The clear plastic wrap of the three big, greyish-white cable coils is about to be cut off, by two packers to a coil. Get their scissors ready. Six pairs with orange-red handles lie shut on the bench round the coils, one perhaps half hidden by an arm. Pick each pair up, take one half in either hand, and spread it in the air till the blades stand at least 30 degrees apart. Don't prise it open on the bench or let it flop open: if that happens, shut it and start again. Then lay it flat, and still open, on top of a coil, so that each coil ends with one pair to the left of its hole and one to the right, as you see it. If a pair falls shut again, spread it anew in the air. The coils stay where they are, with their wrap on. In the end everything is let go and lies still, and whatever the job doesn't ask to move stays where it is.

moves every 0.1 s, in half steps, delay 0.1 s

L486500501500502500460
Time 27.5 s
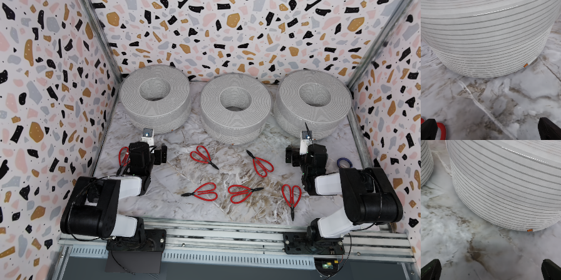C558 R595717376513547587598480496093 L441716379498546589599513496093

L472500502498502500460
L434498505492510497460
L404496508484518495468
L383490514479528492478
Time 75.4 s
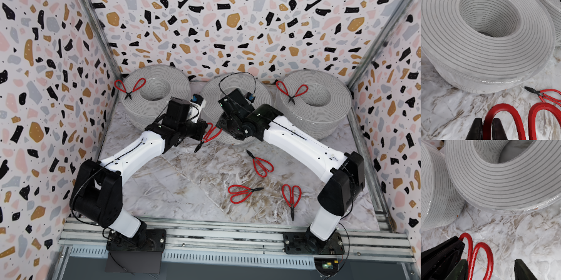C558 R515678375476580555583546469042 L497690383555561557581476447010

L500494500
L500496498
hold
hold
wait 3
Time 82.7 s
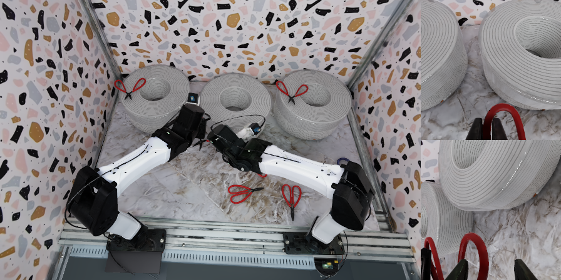C558 R513686366487566574555567450042 L487685385516558580598500481010

R512492501504504496500 L497514490492502505491
R523476490504500496500 L500508494
R534462479504496494500 L502504498
R562476475507480481500 L495498512
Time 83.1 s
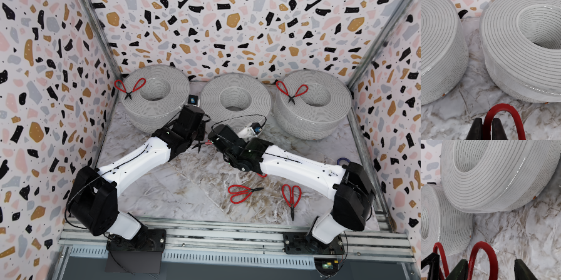C558 R515684366488565575555568451042 L486687384515561578598501480010

R582504473509462467500 L488498525
R595554478510442451500 L467496559502490500491
R590578491512428445500 L445500589500480502491
R572586500513418443500 L426500624498468502491
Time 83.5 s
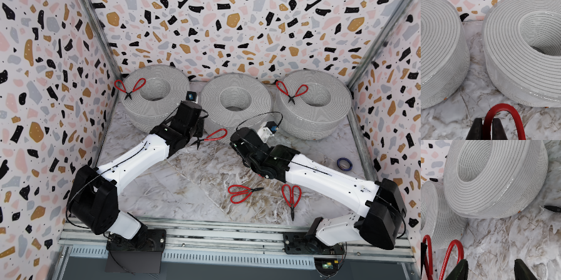C558 R530683361485563576570561464042 L484685388514560578598500482010

R558582501516410445500 L415500641498460502491
R550578504518404446500 L406500650498454502491
R550576504518402448500 L398506649496450502491
R550576504520400450500 L397516639494448504491
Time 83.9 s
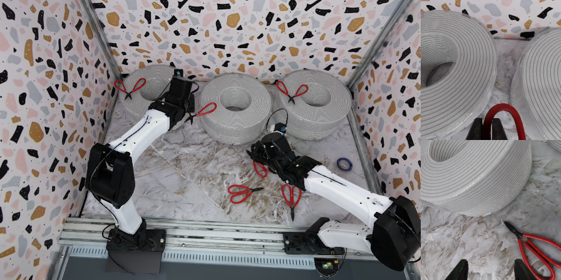C558 R547698362477567571592538493042 L472681412499560580600499502010

R548578502520398450500 L396524629494448504491
R544576500520400454500 L406540608492452505491
R540578499521404456500 L413552591490456505491
R522578496516420469500 L427568566490464505491
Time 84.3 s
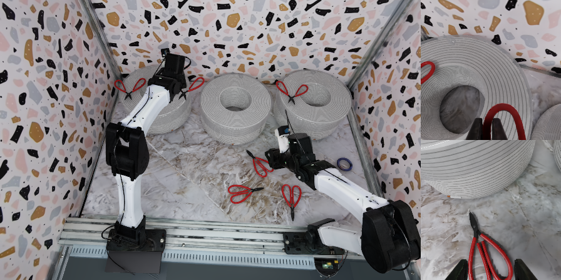C558 R561709364469571563594514530042 L460681435481558579597498525010

R509578491512436479500 L440578547490472505491
R491562491509456489500 L455584520490480505491
R483548493508470497500 L469582509492486505491
R484528495508480501500 L476566504496488504491
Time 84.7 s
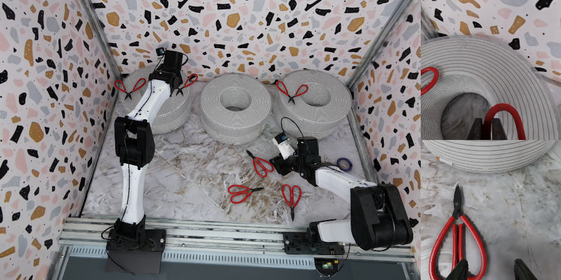C558 R566720364463574556585501553042 L454689442472561574594500535010

R486516495506486505500 L478560504498490504491
R489512493502490506500 L480548506498490504491
R489514491498492506500 L480540506498492504491
R491516487496494506500 L480536506498492504491
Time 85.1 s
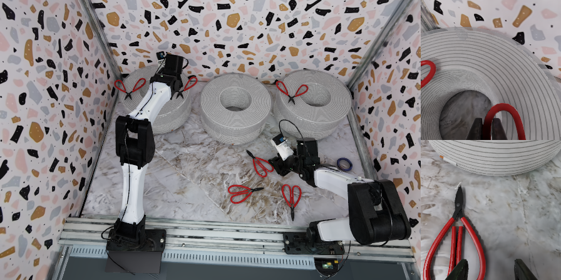C558 R565721365461572558582498557042 L453692442471561574593500536010

R491518487496494504500 L480536504498492502491
R493516487496494504500 L480536504496492504491
R495512492 L480538502496492504491
R496504496 L482536501496494504491
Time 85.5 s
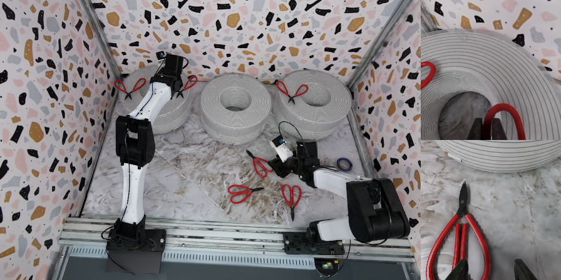C558 R564723364459572556581500559042 L453693443470561574593500537010

L486528499496496502491
L492512501
L498496502
L500496500
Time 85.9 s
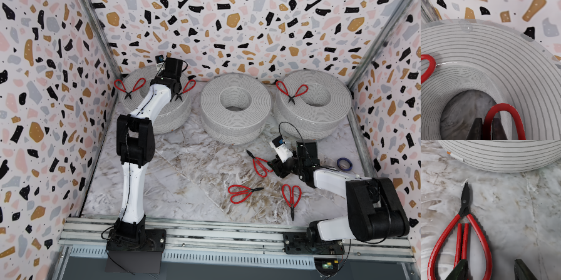C558 R564723363458571556580501560042 L451697443468562572592502539010

hold
hold
R500506500500502500481 L500496500500500500514
R500514500500502500481 L500494500500500500513
R498522500500502500489 L500494500500500500511
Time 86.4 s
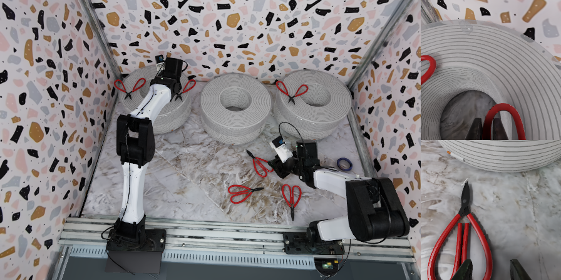C558 R564723363458571556580501560029 L451697443468561572592502539016

R498526500 L500492500
R498524504 L502484500
R496520506 L502474500
R497516508 L502460500
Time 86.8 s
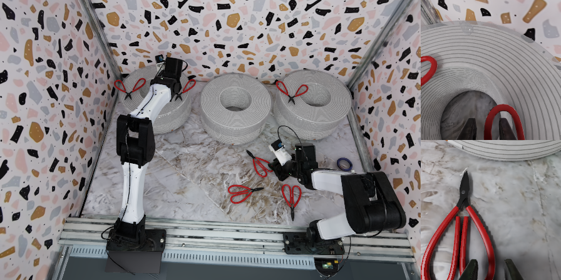C558 R564728362458572555580502560024 L451696443468561572592502539022

R499516508 L500452498
R499512508 L500458494
R501508508 L501472492494500500500
R501502508 L501494490490500501500
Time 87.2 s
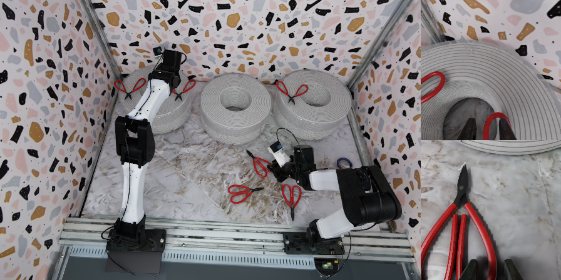C558 R564731362457572555580502560024 L451687444468559575592500540022

R500500506 L501510490490500501500
R500502504 L501516492490502503500
L501516492492502503500
R502504502 L504514494494502500500
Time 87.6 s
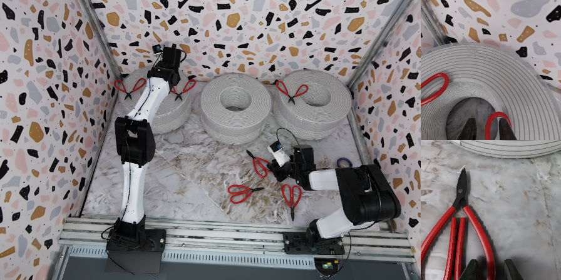C558 R563731363457571556580501560024 L450686444468559574592500540022

L504514494494502500500
L504514494494502500500
L504512496
L504510498
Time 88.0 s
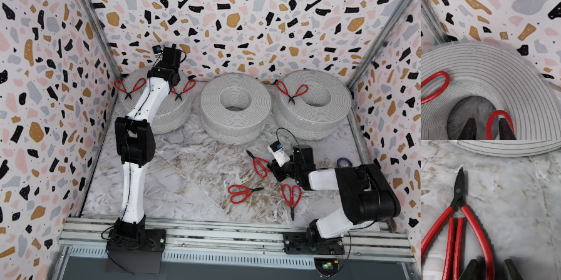C558 R564731363458571556581501559024 L450686443467560573592501540022

L504508500
L504504500
hold
hold
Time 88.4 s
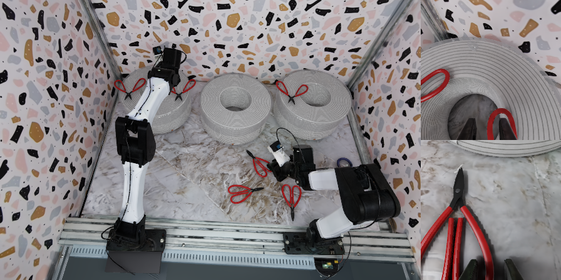C558 R564731363458571556581501559024 L450687443467561572592502540022

hold
R498502498498502500477 L517498487500502500520
R498502496500502500477 L530496473500502498520
R500502496498502498491 L567484440497508492511
R500502496498500500491 L599450414499512482500
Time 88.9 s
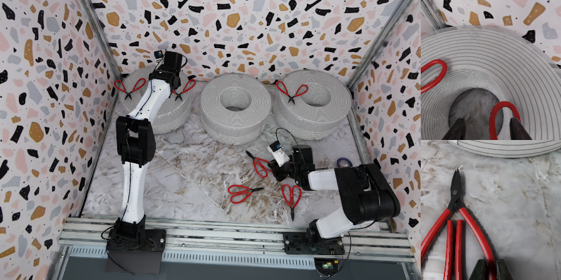C558 R563731363459571557581501558010 L451694440467565568592505539041

R500496496498500500491 L632412391502518472500
R500488496 L641396380501522464500
R500462496 L638410372495522460500
R500436496 L632434369487522459500
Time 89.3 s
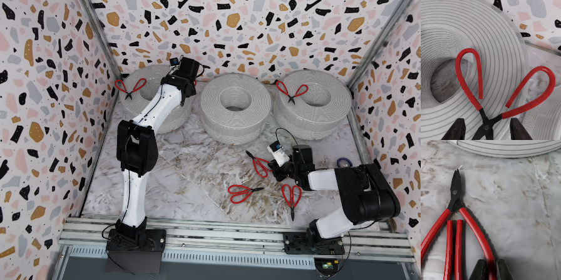C558 R564731363459572556581501558010 L472688425482571568596497528042

R498408496500502502491 L630452365481524459500
R498392494500504504491 L627458361479524462500
R494376478493512511491 L629454359479524462500
R493364464485520517491 L631446359481524459500
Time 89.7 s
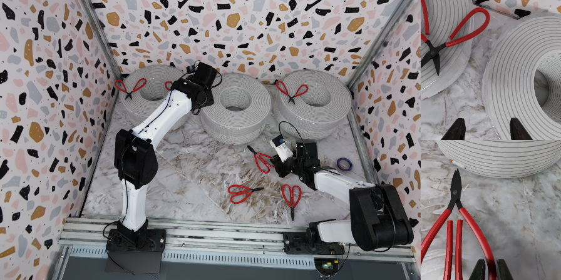C558 R563718363459570558582500557010 L493684405504579562597482516042

R482358473480530524491 L633446359481524459500
R475364486476536528491 L629450359479524460500
R473402510472538528491 L622456368479520462500
R476432530472540528491 L618460374481518463500
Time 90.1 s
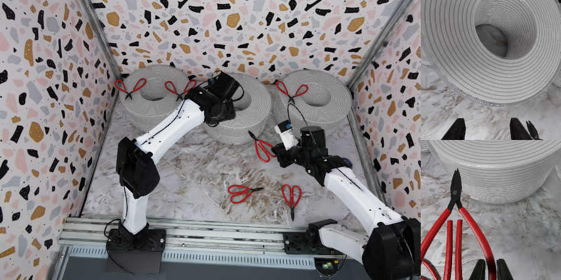C558 R558692363458567561588513546010 L519680382529583548594465503042

R485468535478532520491 L596470402488512471500
R489482533485524513491 L576478426492506477500
R496482520495514508491 L549488458499500482500
R497476512502508506491 L531496481501496486500
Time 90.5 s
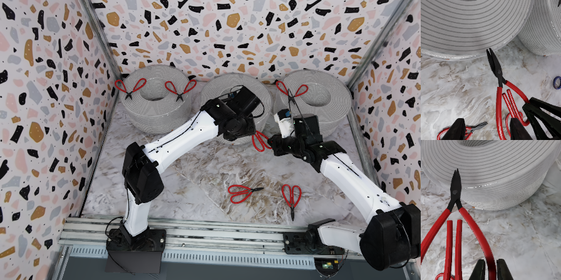C558 R556691367461572558591524533010 L533681368539583540591458499042

R499470510506504505491 L516490495503496490500
R499468508506502505491 L512478499505498490500
R499468508508502503491 L508472499505498492500
R499468508508502503491 L506474500505498492500
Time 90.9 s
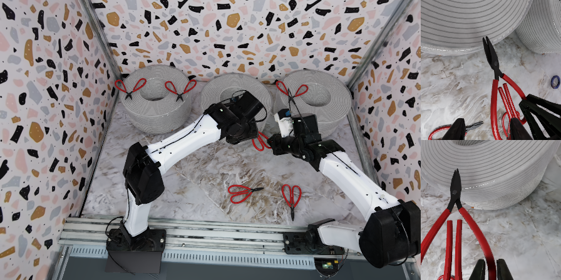C558 R556692367462572557592525530010 L535683367540583540590456501042

R499472508508500503491 L504476498505500494500
R498478504506500504491 L504476498505500494500
R500484502 L502478498504500496500
R500488502 L500476498504500496500
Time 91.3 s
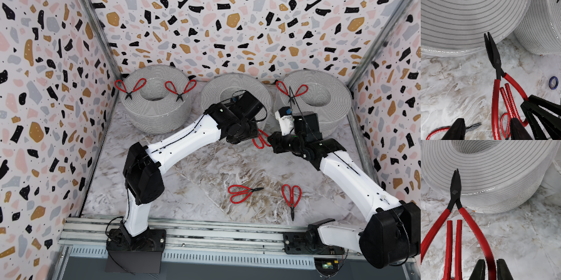C558 R555689368461571559592525530010 L535683368541582540589455501042

R500492502 L498478498
L500478498
L500486498
L502494500
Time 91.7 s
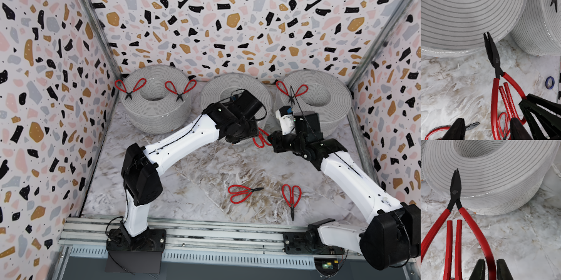C558 R555688368461570560592525530010 L535681368542581541588453501042

hold
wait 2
L508510499500496500500
L518518497500494500500
L524528496500492502500
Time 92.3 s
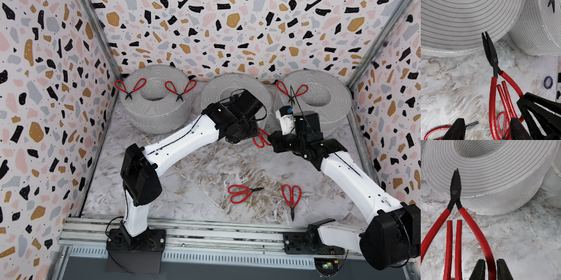C558 R555688368461570560592525530010 L536680367542580542588453501042

L528540498498492502500
L520548504498492504500
L517552509496494504500
L509548509496496506500
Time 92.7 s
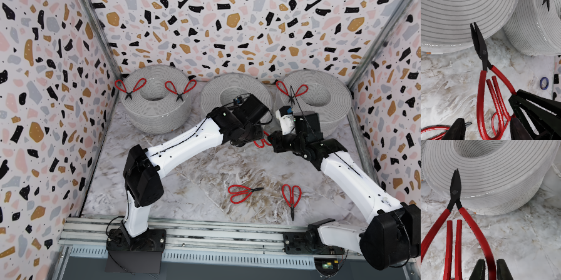C558 R555688368461570560592525530010 L539680365543579544587451502042

L505546508496498506500
L502544506497498508500
L500546504497498508500
L500546504495498508500
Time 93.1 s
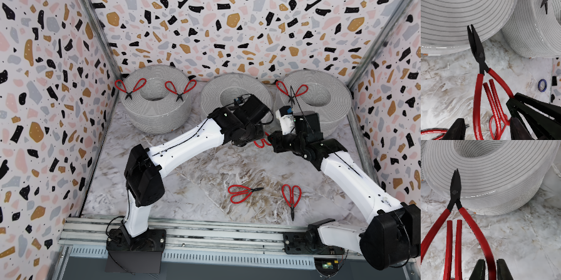C558 R555688368461570560592525530010 L540680366543578545587450503042

L500546502495500508500
L500540502495500508500
L498526500496500506500
L498510500
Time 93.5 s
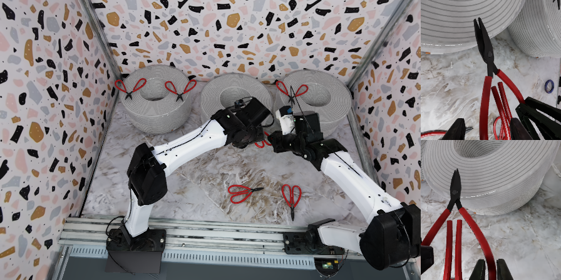C558 R555688368461570560592525530010 L540686366541581543588453504042

hold
hold
L498496500
L498496500
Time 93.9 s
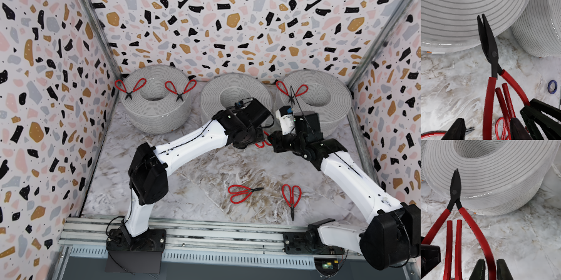C558 R555688368461570560592525530010 L540687366540581543589454505042

L498496500
L498496500
L500496498
L500496498
L500496498
L498496500
L498496500
L500496500
L500496498
hold
L500496500
L500496500
L500494500502500498460
L500492500502500498460
L500492502502500498481
L500492500500500498493
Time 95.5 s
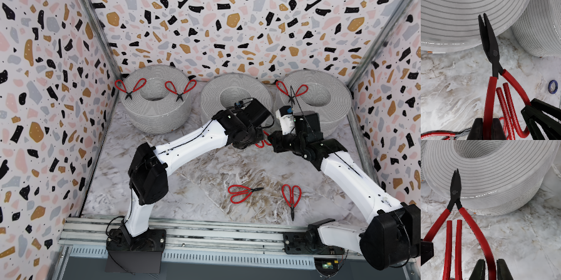C558 R555688368461570560592525530010 L540687366540581543589454505008

L500492500500500498493
L500492500500500498493
R502502504504494496491 L496492500502506494493
R507500507507488491491 L494494500501514490493
R511498515513472485491 L488496499504530480493
R516496525518460476491 L484498501506542471493
R519492533522452472491 L480500506509550467493
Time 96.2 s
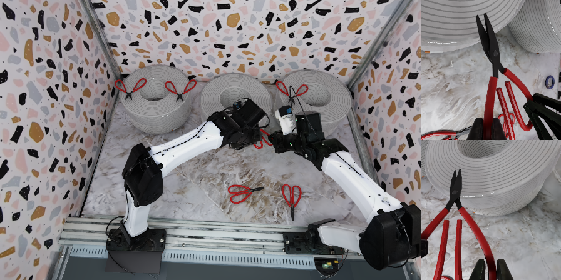C558 R556688369459569559590521538010 L538687365547579540586450499008

R519488539521452468491 L483500511511554465493
R517486533518460472491 L491500511512548469493
R514488525514468477491 L495500508510540475493
R509494513507478485491 L500498502507526483493
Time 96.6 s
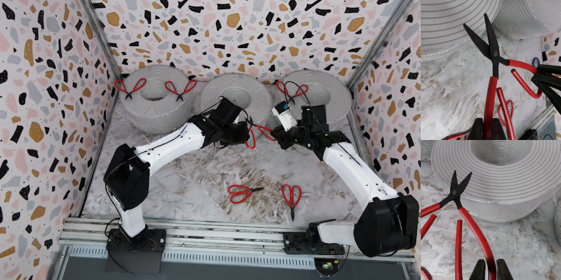C558 R558686374455569557581504559010 L535688367565569531575438478008

R505498508503486492491 L502498498503516490493
R500502502500490496491 L502498496502508494493
R498504500498492498491 L500500496500506496493
R496506500498494498491 L500500496498506496493
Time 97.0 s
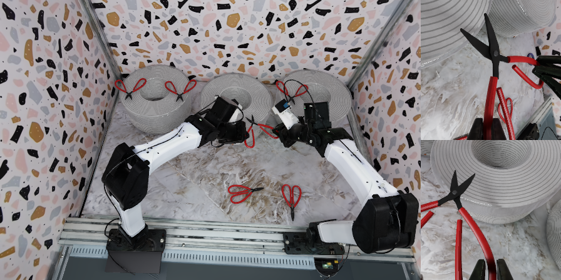C558 R560685375455569557578499562010 L535688368570566528572436471008

R496506500498494498491 L500500496498506496493
R496506500 L500500496498504496493
R496504498 L502498496
R498502498 L504496496
